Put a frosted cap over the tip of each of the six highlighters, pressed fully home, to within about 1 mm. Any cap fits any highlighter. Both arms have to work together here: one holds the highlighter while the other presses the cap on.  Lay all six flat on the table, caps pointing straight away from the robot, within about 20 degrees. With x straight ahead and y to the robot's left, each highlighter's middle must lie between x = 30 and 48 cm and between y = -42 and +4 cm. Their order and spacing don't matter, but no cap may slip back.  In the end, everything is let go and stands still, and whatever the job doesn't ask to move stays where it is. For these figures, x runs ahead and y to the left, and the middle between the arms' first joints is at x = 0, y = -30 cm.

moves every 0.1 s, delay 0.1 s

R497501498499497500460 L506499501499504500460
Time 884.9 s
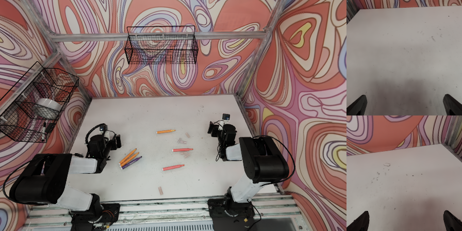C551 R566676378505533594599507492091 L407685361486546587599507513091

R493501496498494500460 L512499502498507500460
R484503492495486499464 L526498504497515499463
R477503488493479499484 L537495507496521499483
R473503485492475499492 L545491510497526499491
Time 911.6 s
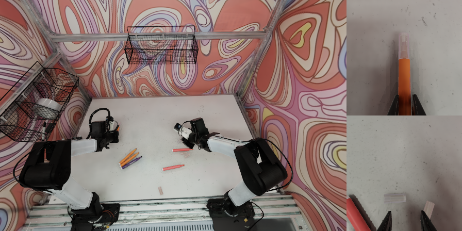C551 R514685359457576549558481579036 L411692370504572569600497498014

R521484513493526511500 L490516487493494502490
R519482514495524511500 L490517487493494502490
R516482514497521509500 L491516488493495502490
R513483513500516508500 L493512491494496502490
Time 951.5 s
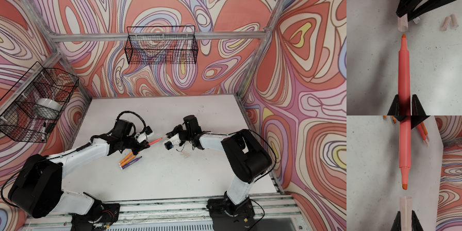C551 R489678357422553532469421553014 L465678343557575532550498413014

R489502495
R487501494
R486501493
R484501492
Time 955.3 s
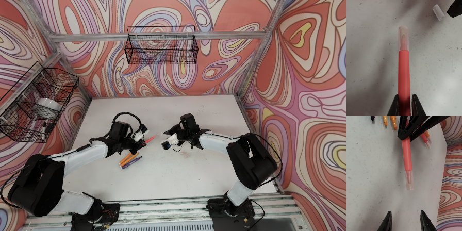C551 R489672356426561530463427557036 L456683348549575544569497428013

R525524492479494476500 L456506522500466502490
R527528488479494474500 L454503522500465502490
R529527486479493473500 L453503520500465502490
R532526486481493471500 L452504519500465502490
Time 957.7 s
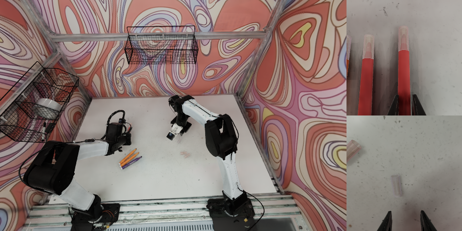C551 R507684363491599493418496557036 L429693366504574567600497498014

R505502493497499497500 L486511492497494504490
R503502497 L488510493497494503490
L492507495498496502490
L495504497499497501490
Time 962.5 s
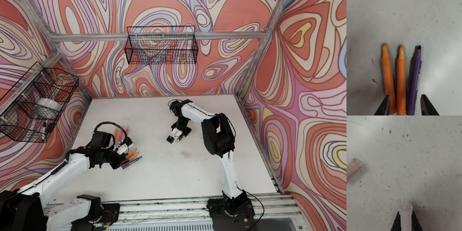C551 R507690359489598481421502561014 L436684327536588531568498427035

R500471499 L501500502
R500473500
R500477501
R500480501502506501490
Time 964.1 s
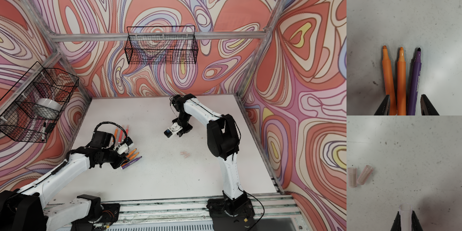C551 R507679358485598485435501576014 L437684327537587532568498426035

hold
R500502501
hold
hold
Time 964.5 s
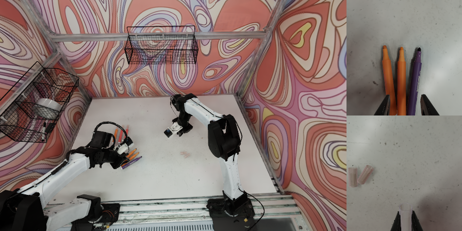C551 R507679358484598486435500576014 L437684327536588532568498427035

hold
hold
hold
R496500500504501503490 L509507509500500500483
R493500501508502506490 L518513518500500500483
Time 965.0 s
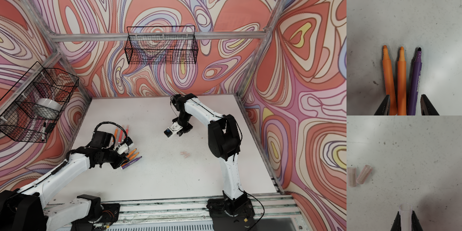C551 R507680358484598486435500576014 L437685327536588531568498427028

R488498502514503511490 L526517527501500500490
R481495507520505515490 L528514535504499499500
R476493511524505518490 L520501534507498498500
R472493515526506519490 L510496525506497498500
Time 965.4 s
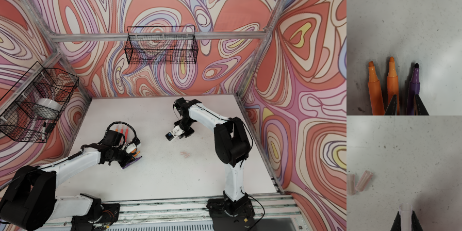C551 R507681355474597499440485579014 L445692333537589528566497425018

R468493517528505519490 L501496513504497499500
R467492518528506519490 L501493510504498499500
R467490519529506519490 L501494509503498499500
R468487522530506519490 L500494508
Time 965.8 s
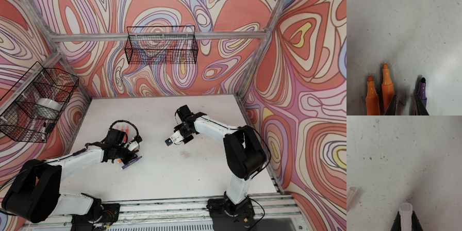C551 R502682353460590519448461576014 L445692335536588530567497426018

R469485523531507519490 L500501507
R471482524532508518490 L501508506
R473480524531508517490 L501512504
R475477524530508516490 L500514501
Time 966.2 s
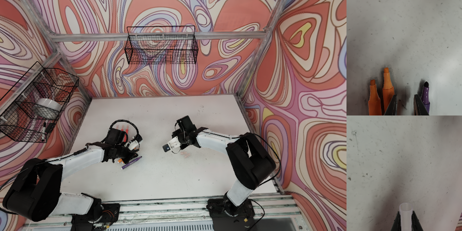C551 R497685353449577539458439567014 L446693337537587532568499426018

R480475524523506512490 L499511498
R486475522518505509490 L499507498
R489476520513504507490 L499505497
R492483514509503505490 L499505496
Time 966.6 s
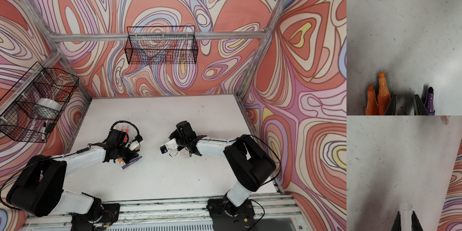C551 R493682356445566550466427559014 L446695338537587533568499426018

R494488510507503503490 L499506495
R495490508506503502490 L498506495
R496492506505502502490 L495505493
R497495504503501501490 L494503492
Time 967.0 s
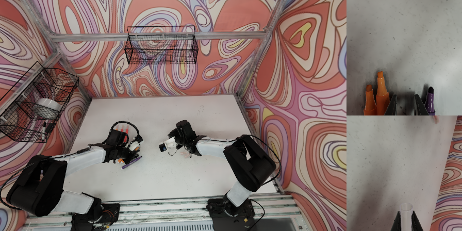C551 R492679358444563555468423556014 L446695337537587533568499426018

R499497503 L492503490
L489503488
L488502486
L488502485497502501500
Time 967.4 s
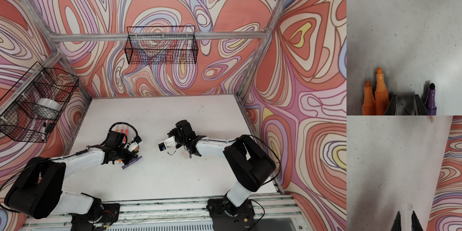C551 R492679359444561556469422555014 L444695336537586535569500427018

L489502484497502501500
L489502484497502501500
L490502483497502501500
L490502483497502501500
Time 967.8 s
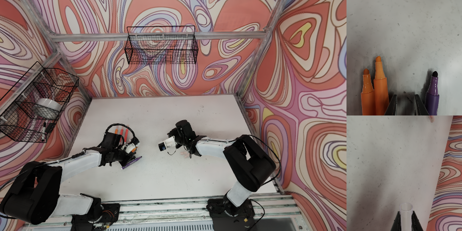C551 R492679359444561556469422555014 L441695334536586535569500427018

L493502485497502501500
L496502487497502500500
L498502489497502500500
L498502490497502500500
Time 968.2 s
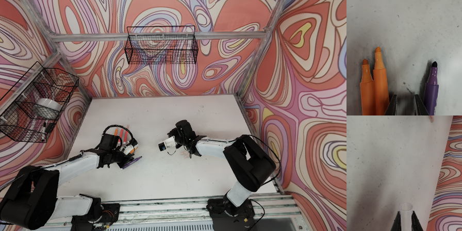C551 R492679359444561556469422555014 L440695333536586535569501427018

L498502491497502500500
L498502491497502500500
L499502491497502500500
L500502493497501500500
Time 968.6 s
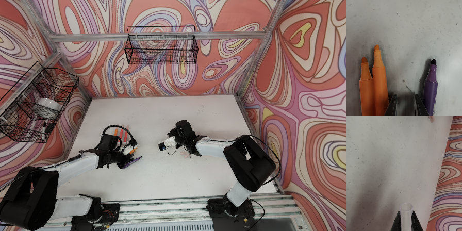C551 R492679359444561556469422555014 L439695332537587534568500427018

L500502495
L500502496
L500502497498500500481
L500502497498500500481
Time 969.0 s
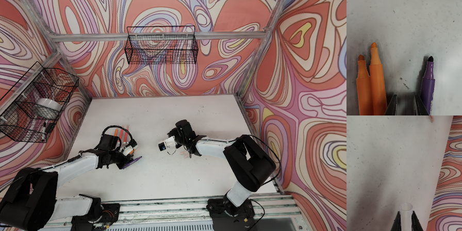C551 R492679359444562556469422555014 L439695331537587533568499426006

L500502498499500500494
L500502498
L500502499
L500502499
L500502498
L500502498
L500502498
L500502498
L500488498
L500474499
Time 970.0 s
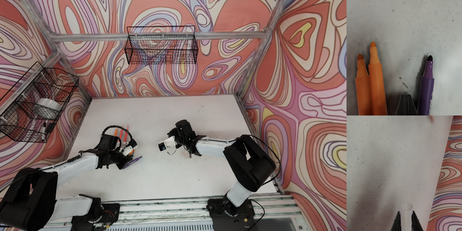C551 R492678359444561556469422555014 L439695331537587532567499426000

L500460500
L502449509503500499500
L509456517504501498500
L514470517502502496500
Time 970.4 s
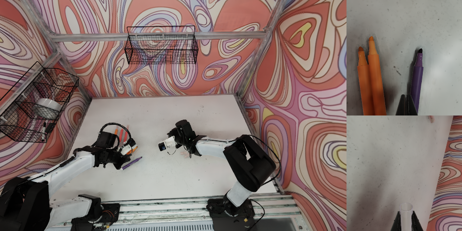C551 R492678359444561556469422555013 L439688328536589528567496426000

L524483519499504494500
L533487523496505492500
L542485530496506489500
L547482535496506487500
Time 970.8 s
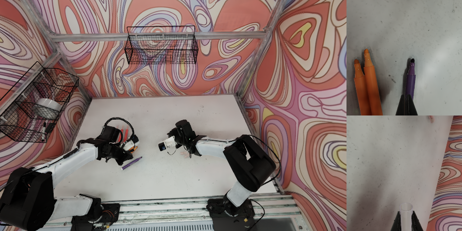C551 R492678359444561556469422555014 L445687331541590516563485424000

L545482533497506487500
L545481531496506488500
L543480528496506488500
L540480526496505489500
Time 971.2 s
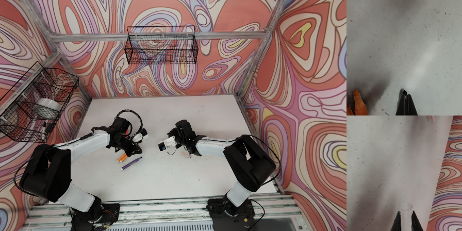C551 R492678359444561556469422555014 L457685338549587504557471423000

L534482522497504490500
L528482517498504492500
L524481515499503493500
L521481515500503494500
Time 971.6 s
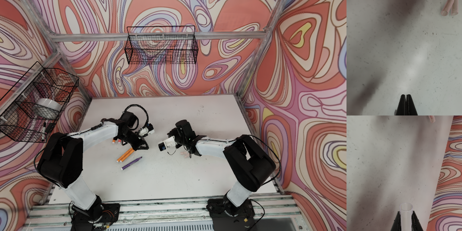C551 R492679359444562556469422555014 L464684341554584497552463423000

L519482515501502494500
L517483514502502494500
L516484513502502495500
L517484514502502495500
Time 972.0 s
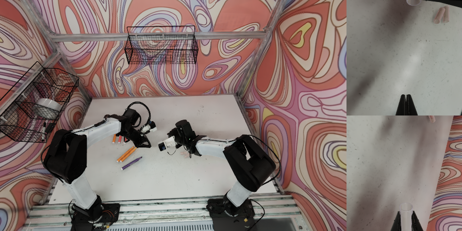C551 R492679359444562556469422555014 L467682342557582492550458424000

L517484515503502495500
L515486514504501495500
L512488512504501496500
L510488512505501496500
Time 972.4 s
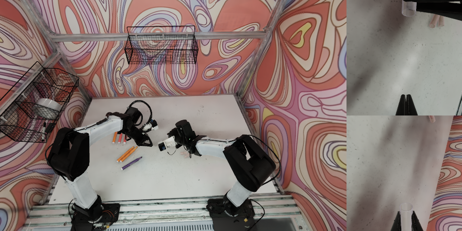C551 R492679359444562556469422555014 L469681343557581490549456425000

L510489513505501497500
L510488513506501496500
L510489513506500496500
L508490511505500497500
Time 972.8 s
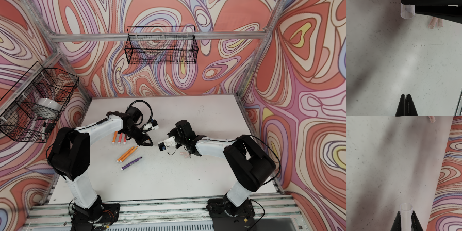C551 R492679359444562556469422555013 L470680344558581490548456424000

L506493509504500498500
L504495507503500498500
L502499504
hold
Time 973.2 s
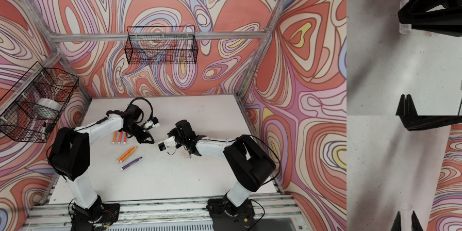C551 R492679359444562556469422555013 L471678346560580493547458422000

hold
L499502499
L499502499
L498502499
L498502498
L499502499
L499501498
L499501498
L499501499
L499501498
L499501498
L499501498
hold
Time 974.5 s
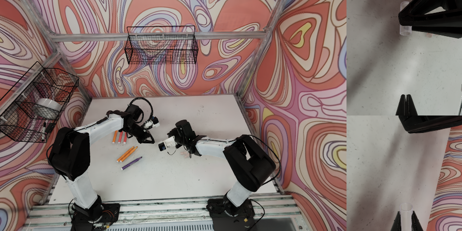C551 R492679359444562556469422555013 L471678346560580493547458422000

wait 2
L490502493504499501536
L479504486508498501536
L469502480512496501524
L465494486519496500500
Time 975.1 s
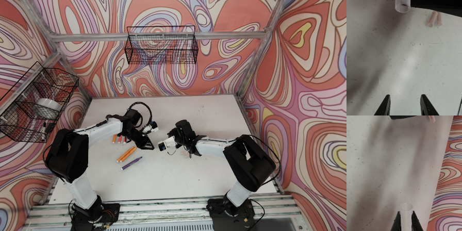C551 R492679359444562556469422555013 L467683338559580491548456424035

L465491493523496500500
L466495493524497501500
L465498493524497502500
L465499492523497502500
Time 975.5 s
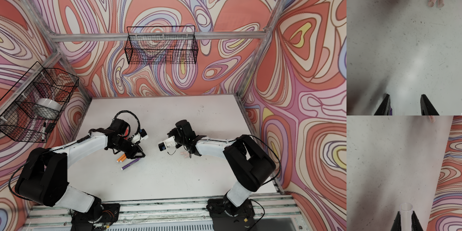C551 R492679359444562556469422555013 L455683330559580506552468421035

L465497493523497503500
L467496495521498503500
L471496496519499503500
L476497498517500503500
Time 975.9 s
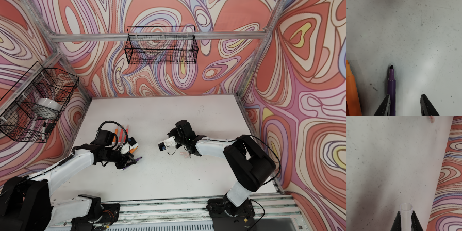C551 R492679359444562556469422555013 L445684324558579522556481420035

L483497499514501503500
L487496500512501503500
L488496501511501502500
L489497501509500502500
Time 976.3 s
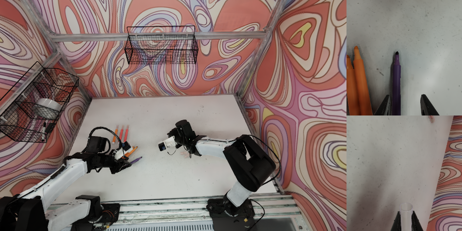C551 R492679359444562556469422555013 L440684321556578528557489419035

L490498501508500501500
L492497500508501501500
L492497500508501501500
L493496500508501501500
